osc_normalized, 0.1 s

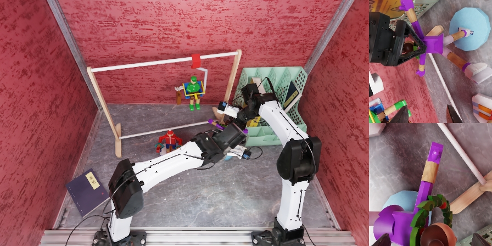R 463 -157 172, 25 39 -89, 92 -38 10, 77. L 324 -83 245, 71 -24 -66, -59 29 -75, 40. Camera -119 73 890, 63 -1 -77, 0 -100 2

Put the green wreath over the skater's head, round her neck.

[0.000, 0.001, -0.003, 0.000, 0.000, 0.000, -0.69, 0.000, 0.000, 0.000, 0.000, 0.000, 0.000, 0.12]
